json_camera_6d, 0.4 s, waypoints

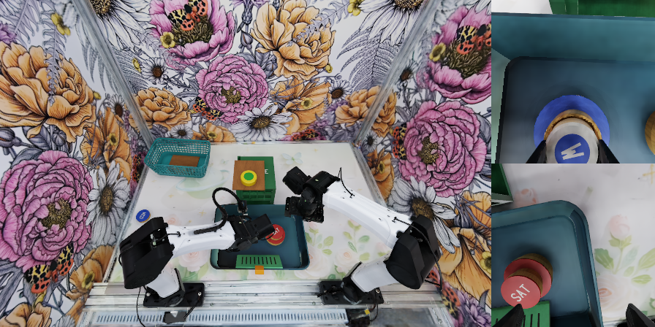R 203 193 799, 2 53 85, 98 16 -12, 82. L -11 259 838, -2 15 99, 100 -2 2, 41. Camera 886, -2 -64 -77
{"right": {"position": [0.203, 0.193, 0.799], "rotation": [0.198, -0.831, 0.520, 0.980, 0.157, -0.122], "gripper": 0.082}, "left": {"position": [-0.011, 0.259, 0.838], "rotation": [-0.022, -0.988, 0.154, 1.000, -0.019, 0.025], "gripper": 0.041}}

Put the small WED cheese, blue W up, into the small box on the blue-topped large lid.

{"right": {"position": [0.203, 0.193, 0.799], "rotation": [0.198, -0.831, 0.520, 0.980, 0.157, -0.122], "gripper": 0.082}, "left": {"position": [-0.010, 0.259, 0.838], "rotation": [-0.022, -0.988, 0.154, 1.000, -0.019, 0.025], "gripper": 0.056}}
